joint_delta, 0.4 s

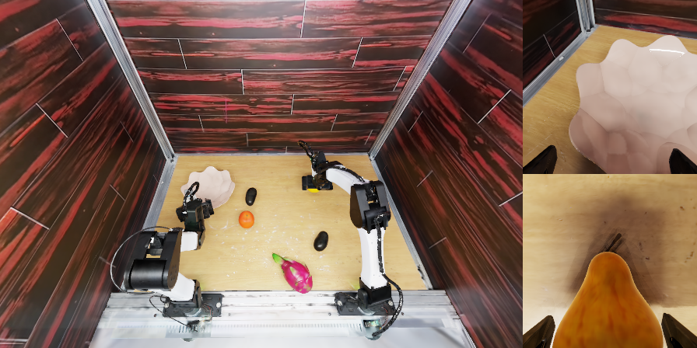R joints 12 131 101 -41 5 13, 499 -203 27, 32 -1 -95, -2 -100 1, 90. L joints -1 88 22 39 -19 -8, 373 351 84, 84 31 -44, 34 -94 -2, 90. Camera -112 64 897, 63 0 -78, -1 -100 0

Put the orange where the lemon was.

R500492499497500501501
